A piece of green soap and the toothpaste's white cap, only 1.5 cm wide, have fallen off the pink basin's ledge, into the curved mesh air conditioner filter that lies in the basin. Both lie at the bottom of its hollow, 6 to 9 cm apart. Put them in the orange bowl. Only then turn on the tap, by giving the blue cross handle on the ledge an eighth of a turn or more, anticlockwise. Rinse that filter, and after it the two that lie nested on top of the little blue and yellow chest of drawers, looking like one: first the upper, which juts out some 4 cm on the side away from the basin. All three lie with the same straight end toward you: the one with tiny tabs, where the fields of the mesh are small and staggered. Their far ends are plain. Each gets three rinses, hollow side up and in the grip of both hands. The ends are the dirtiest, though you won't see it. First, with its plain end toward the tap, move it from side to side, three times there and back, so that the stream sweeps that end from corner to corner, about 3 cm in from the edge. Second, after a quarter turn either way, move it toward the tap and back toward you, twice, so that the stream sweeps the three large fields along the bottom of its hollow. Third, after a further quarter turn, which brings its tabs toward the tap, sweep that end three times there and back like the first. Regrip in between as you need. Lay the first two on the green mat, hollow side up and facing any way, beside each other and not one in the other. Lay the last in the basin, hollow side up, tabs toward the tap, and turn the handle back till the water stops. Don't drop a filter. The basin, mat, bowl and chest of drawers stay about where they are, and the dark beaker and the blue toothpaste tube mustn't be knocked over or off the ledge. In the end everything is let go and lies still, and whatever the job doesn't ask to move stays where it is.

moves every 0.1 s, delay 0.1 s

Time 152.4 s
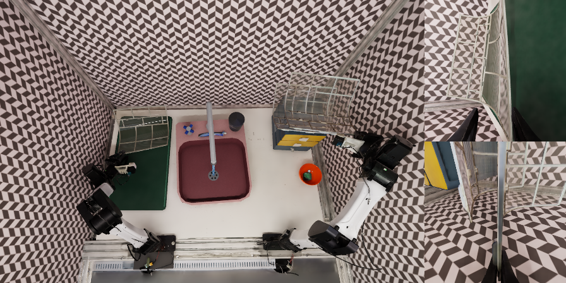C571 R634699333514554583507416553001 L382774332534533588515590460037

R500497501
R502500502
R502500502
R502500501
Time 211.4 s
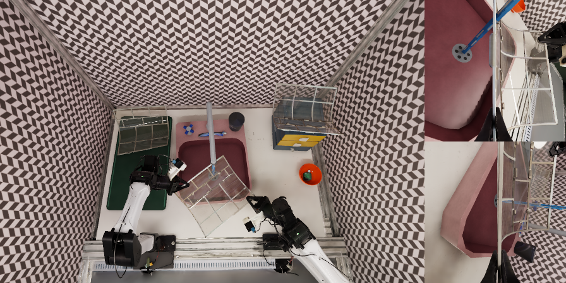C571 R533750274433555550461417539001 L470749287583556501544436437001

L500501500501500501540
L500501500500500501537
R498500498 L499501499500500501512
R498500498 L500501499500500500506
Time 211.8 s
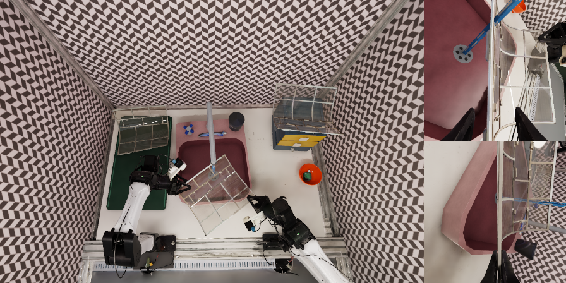C571 R534750275435555551461417540001 L470749287583556501544436437048

R498499498
R498500498
R498500499
R498500499 L492494499
R498500499 L484488500
R498500499 L475479498502501502500
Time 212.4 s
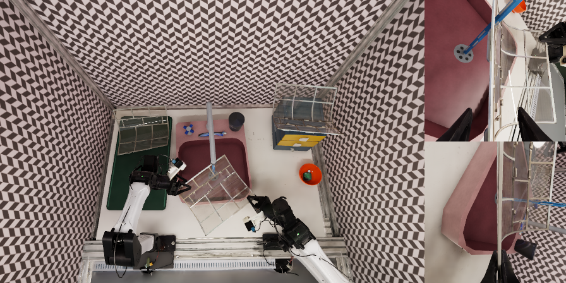C571 R533750274434555551461417540001 L468749287583556502545436437051

L472474495504503503500
R499500499 L481478483509507507500
R499500499499501500499 L491484474512509510500
R498500497498503500499 L498487467516511513500
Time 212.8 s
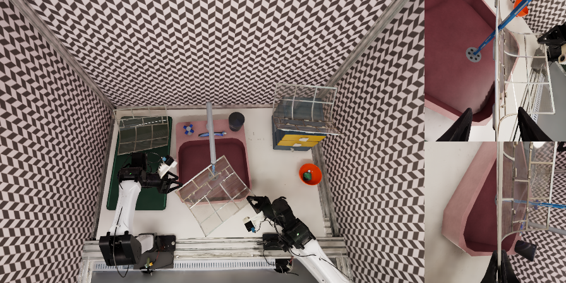C571 R533750274434555550461417540001 L460742289581559507547443433051

R497499497497505500499 L500485467519510514500
R498499496496509499499 L501489467519510515500
R499498497495512499499 L500494470518509515500
R499496497495515499499 L501497470518508516500
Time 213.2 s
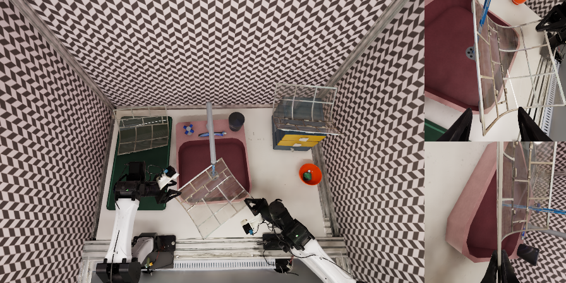C571 R530751271433557548461418543001 L460735280573567514546467418051

R500493499494518499499 L502499470518508516500
R499489500495519500499 L505499470519508516500
R500487502495521500499 L505500473520506516500
R500487503495521500499 L505501475520505515500
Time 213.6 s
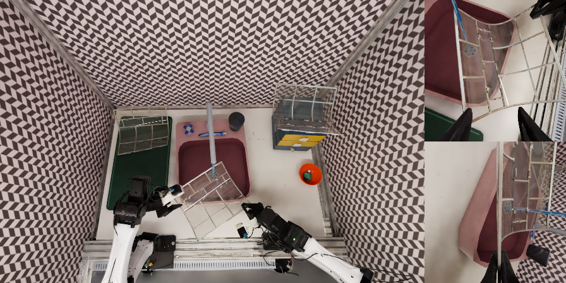C571 R527752266439562548463423553001 L462733269565573521539492408051

R500487503495522500499 L504500478520503515500
R499486503496522501499 L503500481521501515500
R498486502496521501499 L503500484521499515500
R498485503496521501499 L499503489522497514500
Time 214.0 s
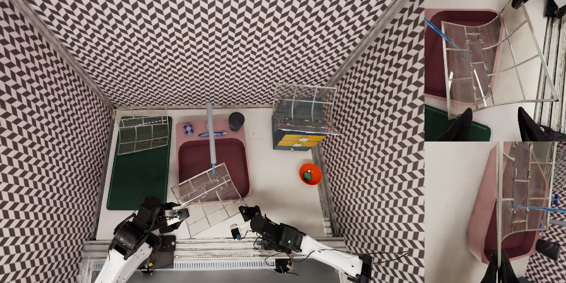C571 R524752263446568551469429563001 L466731256559575529525518405051

R497484503496521501499 L497506495523494514500
R497484503497520502499 L494507499525492513500
R498485503498518501499 L494504501525491511500
R502486505500515502499 L491502509520488507500
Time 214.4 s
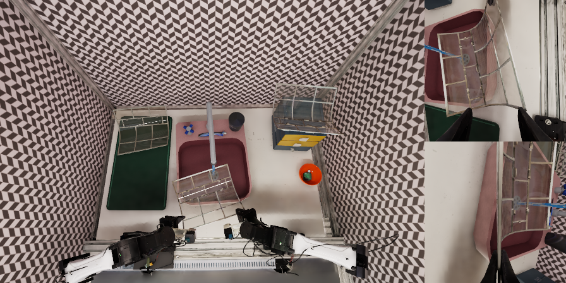C571 R521751261455573552478434572001 L469733247554576537507539408051

R502487506500513501499 L491503513519487506500
R502488506501511501499 L493505513517488505500
R501488505501509500499 L497506506516493506500
R501488506502507501499 L497504507512494503500
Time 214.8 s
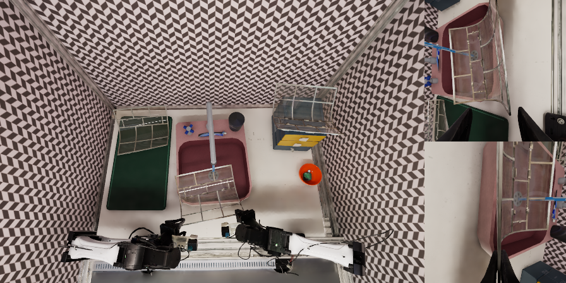C571 R520750261460574553485437576001 L468735246547573549506553416051

R502488506503506501499 L497503511509493501500
R502488507504505500499 L498503513507494500500
R501488507504504500499 L500504513506495500500
R501487507504504500499 L503504512505497499500
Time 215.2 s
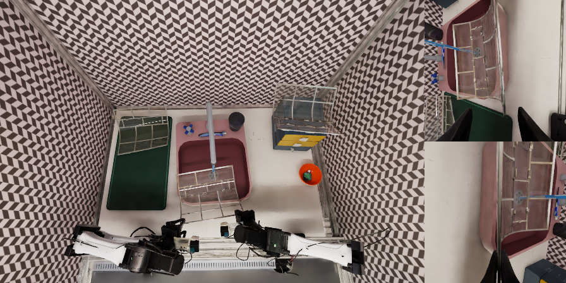C571 R520750261461575553487438578001 L468737247543572555506559419051

R501488507504504500499 L504501509505498498500
R501488507504503500499 L504499506504500498500
R501488507505503500499 L504497504503500498500
R502490506504502500499 L503498504503499498500
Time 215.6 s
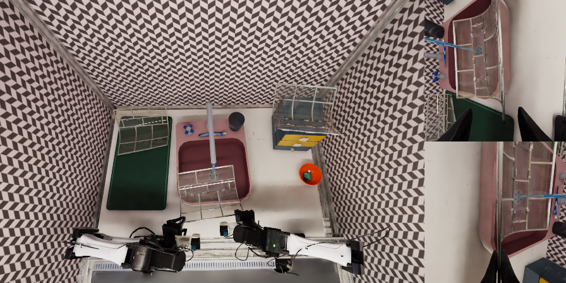C571 R520749261462575554489438578001 L468738248542571557507560420051

R502494504503502500499 L502498504503499498500
R502498502 L501499504503499498500
L501498504503499498500
L500498503
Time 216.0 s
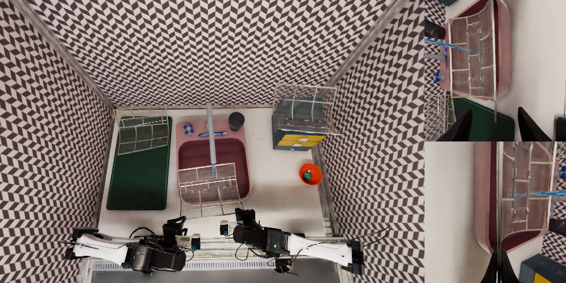C571 R520747262463573557490436576001 L468738249543570558508561421051

L501498502
hold
hold
hold
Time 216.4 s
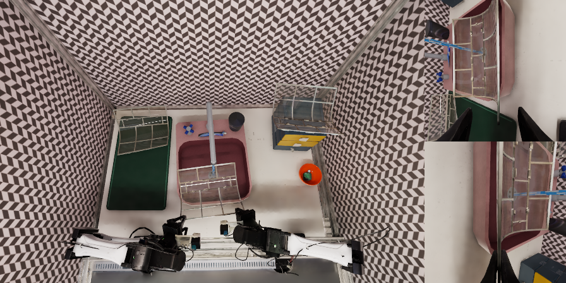C571 R520747262464573558490435576001 L469737249543568559509562422051

hold
hold
L506513506
L512524513499500498500
L512524512
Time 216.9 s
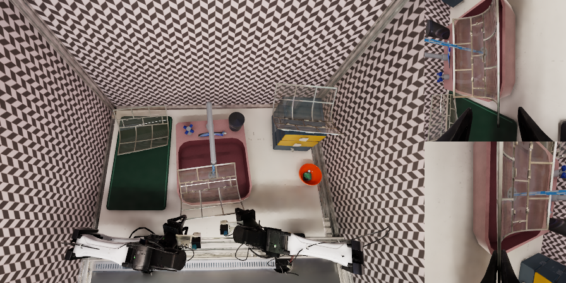C571 R520747262463573558490435576001 L469740251541568561510563423051

L518516509498504496500
L523509506498506495500
L519505504498505496500
L514502500498505497500
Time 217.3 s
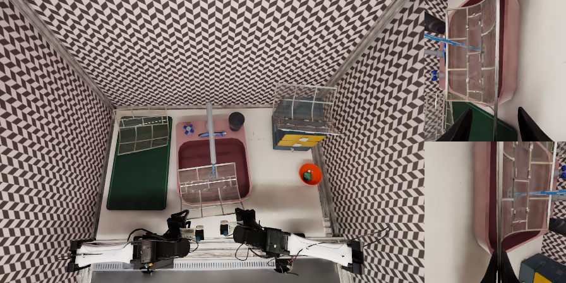C571 R520747262463573558490435576001 L471747256540568562512563423051

L511499497498505497500
L508500497498503498500
L505501497498502499460
L504501497498502499460
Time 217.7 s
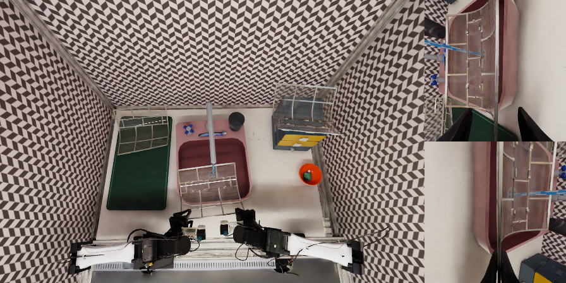C571 R520747262463573558490435576001 L473746256543567561511563423042

L504501497498502500468
L503501498499501500488
hold
hold
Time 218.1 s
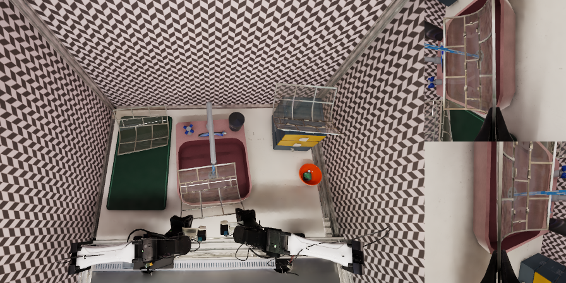C571 R520747262464573558490435576002 L474747255544568559510561422002

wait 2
R484498498500497501499 L487498494500497500499
R469498496500495502499 L473496488500495501499
R464497496501494502499 L467495488501493501499
R457495497501494504499 L460493488501492502499
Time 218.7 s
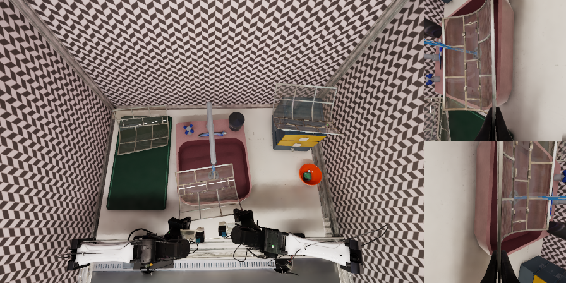C571 R517747261463574556487436576002 L470748253543569559511561421002

R455494497502493504499 L458490487501491502499
R458494498502494504499 L461490489502492502499
R485495503502499504499 L486491503502496501499
R511496508502503504499 L511493516501499500499
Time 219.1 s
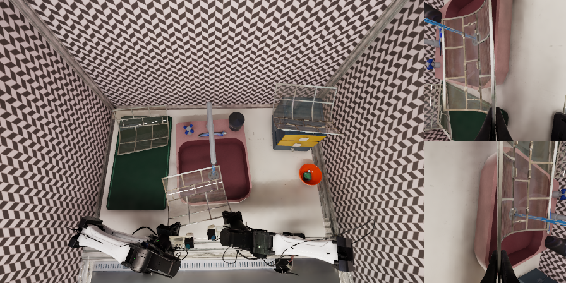C571 R506747259458574553483436575002 L460747248538569561514561422002

R530496511502506503499 L530493523502505499499
R529498507501505503499 L530494517503509499499
R534499503500506502499 L535495514503510499499
R539501501499507501499 L539496513503510500499
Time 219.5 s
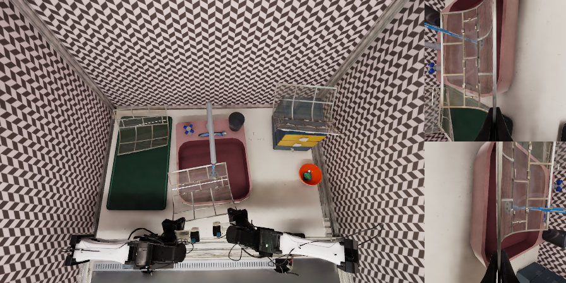C571 R513746262460572557487434574002 L467745253538569561514561422002

R545503501499508501499 L545497514502511499499
R535503500499507501499 L536497511502509499499
R534503498499507501499 L535497508502509500499
R535503495498507502499 L536496507502509500499
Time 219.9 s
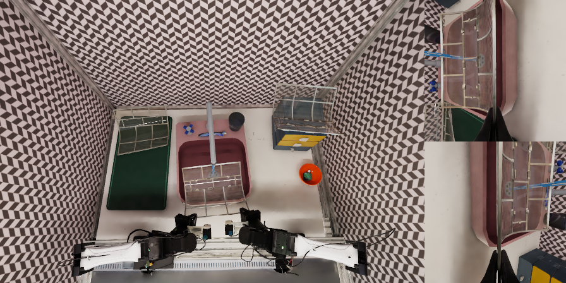C571 R526745263464572560492434574001 L479746257543569558508561422002

R542503494499509502499 L543495508501510500499
R533502495499508502499 L535494506501509500499
R532502493499508502499 L534494504501508499499
R532502491499508502499 L534497502501508500499
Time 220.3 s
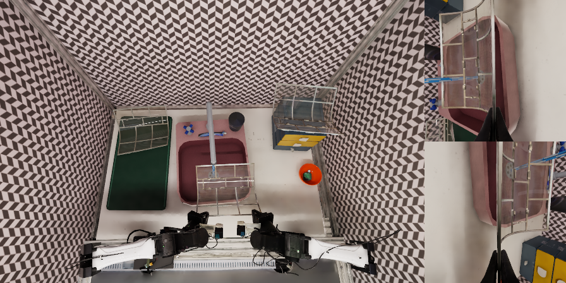C571 R539745261469572562497434575001 L491746259548569555502561421002

R538502488499509503499 L540496501501509501499
R532502491499508503499 L534495501502508500499
R504501499500503503499 L506496501502503500499
R476500507500499503499 L478497501502498500499
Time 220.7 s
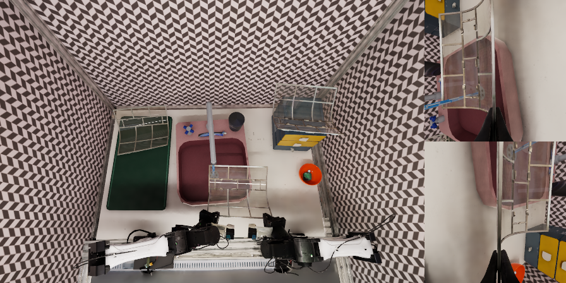C571 R549745258472572563502434575002 L502746258551569551496561421002

R457499511500495503499 L460497501502495501499
R459500510500495503499 L462497500502495501499
R457500509501494503499 L460497498501494501499
R456500507501493503499 L459498496501493501499
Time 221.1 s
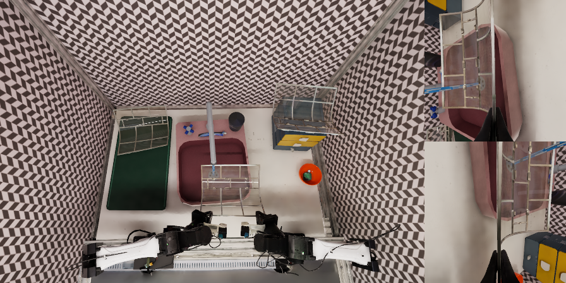C571 R540745260469572562499435576002 L493746259549569553499562421002

R450500507500492502499 L453499494501491501499
R459499506500493502499 L462498495501493500499
R460498504500493502499 L463498493501492500499
R459499502501493502499 L462498490501492500499
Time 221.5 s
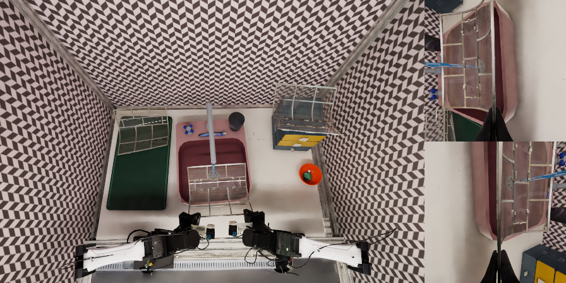C571 R528746261465572560494435576001 L481746257545569556504561421002

R453500501501492501499 L457498488501491500499
R461498501501494502499 L464498491501493500499
R461499499500494502499 L464499489501493500499
R462501496500493501499 L466498485501492498499
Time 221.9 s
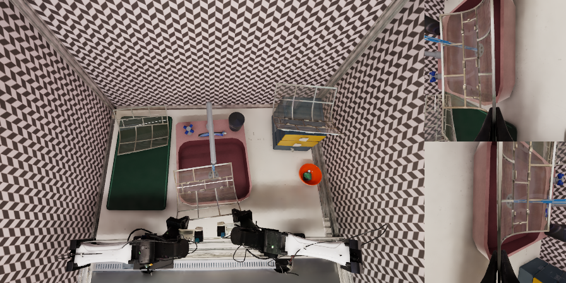C571 R515746261460572557489435575001 L469746254540569560510562422002

R456500494500493501499 L460497482501491498499
R462499497501495501499 L465495487501492498499
R488498503501499502499 L490492503501496498499
R515497509502504503499 L515491516501500498499
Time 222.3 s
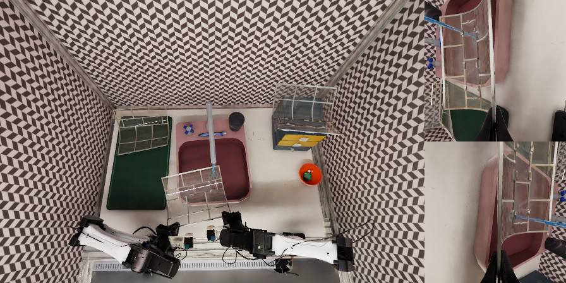C571 R505747259457574553483436575001 L459747248537569562514562423002

R533497512502507502499 L534491522501505498499
R532499508501506502499 L533492516502509499499
R536500505500507501499 L537494514503511499499
R540503502500508500499 L541496512503511498499
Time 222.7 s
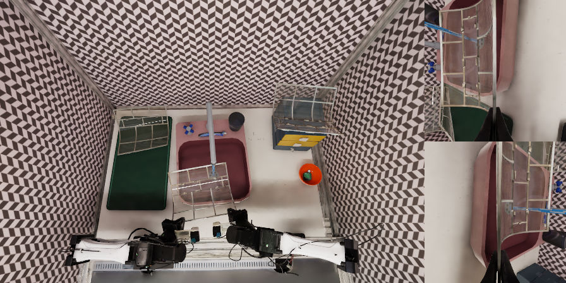C571 R513745262459572557487434574001 L466745253537570561514561422002

R546504501499509500499 L546497513502512498499
R537505500499507500499 L537498510502510498499
R537505498499507501499 L538497508501510498499
R537504496499508501499 L539496506501510499499
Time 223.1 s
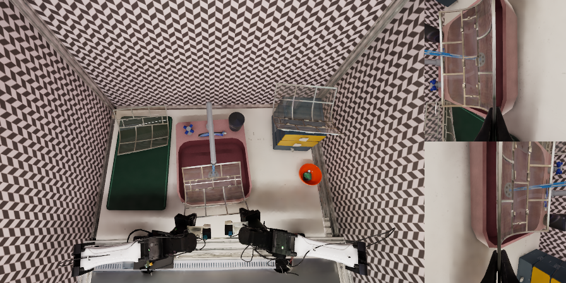C571 R525745262464571560492434574001 L479746257542569559508562422002

R543504495499509501499 L544496506501510499499
R534502496499508501499 L536494505501508499499
R534503494499508501499 L535494503501508499499
R534503491499508502499 L536496502501509500499
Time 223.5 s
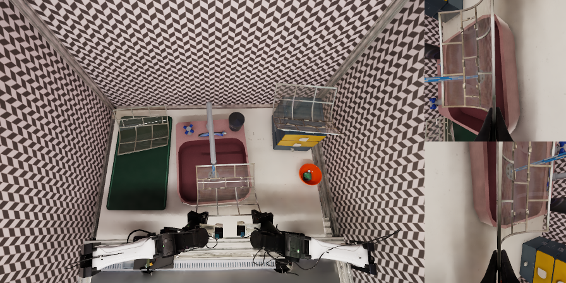C571 R538745261468572562497434575001 L491746259547569555502561421002

R539502489499510503499 L541495501501510500499
R533503491500508502499 L534495501502508500499
R504502500500504502499 L506496501502503500499
R477500508500500502499 L479496500502498500499
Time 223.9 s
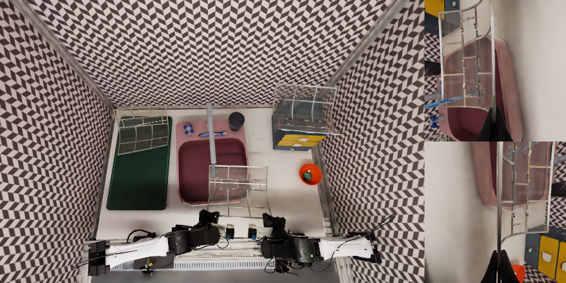C571 R549745257471572563502434575002 L502746259551569551496561421002

R459500512500496502499 L461496500501495500499
R460500511501495502499 L463496500501495500499
R458500509501494502499 L461496498501494500499
R458500508501493502499 L460496496501493500499
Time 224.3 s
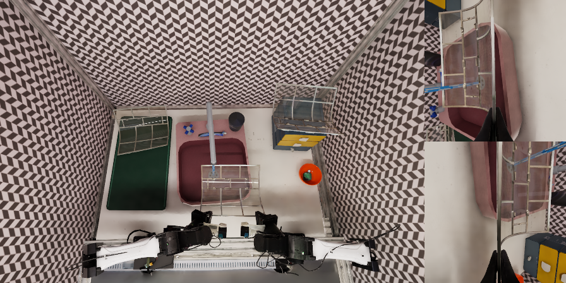C571 R540745260469572562499435576002 L493746259548569553499561421002

R452500508501492502499 L454497493501492500499
R461499506501494502499 L463497494501493500499
R461498504501493501499 L464497492501493499499
R460499502501493501499 L463497490501493499499
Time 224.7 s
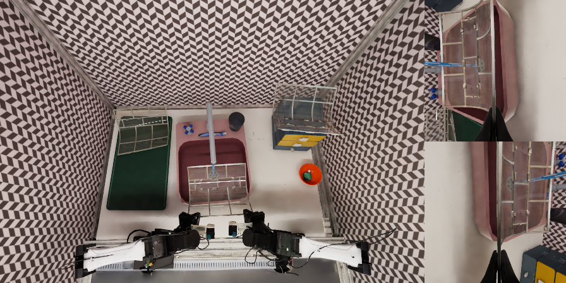C571 R527746261464572559495435576001 L480746257544570557504562421002

R456500502501492500499 L460497488501492499499
R462499501500494501499 L465498490501493499499
R467500500500495501499 L471498490501494499499
R474502498500496500499 L477497490501495498499
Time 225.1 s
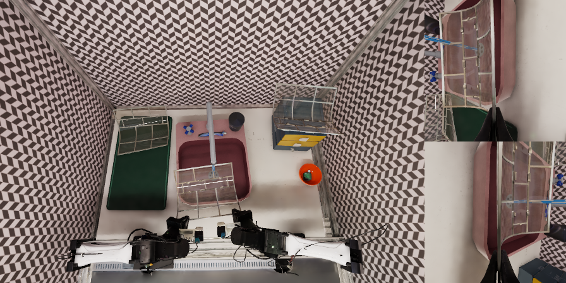C571 R515746261460572557489435575001 L469746254540569560510562422002

R476501498500496500499 L479496490501495498499
R477501499500497501499 L480495492501496498499
R480500500 L483494495501496498499
R482499501501498501499 L485493497501497499499
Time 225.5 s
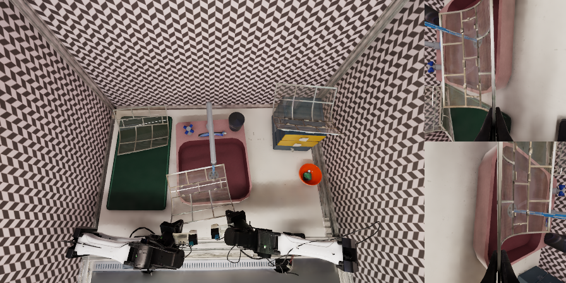C571 R509746260458573554485436575001 L463747250537569562513562422002

R484498501 L487492498501497498499
R485498502 L488491499501497498499
R487498502502499502499 L488491499501497498499
R487498503 L489491499501497499499
